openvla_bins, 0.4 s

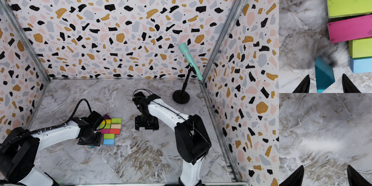R 35 195 888, -3 64 77, 100 1 3, 74. L -247 266 894, -2 51 86, 100 8 -3, 53. Camera 897, 3 -64 -77

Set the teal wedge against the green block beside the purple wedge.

128 128 128 128 128 128 202 128 128 128 128 128 128 57
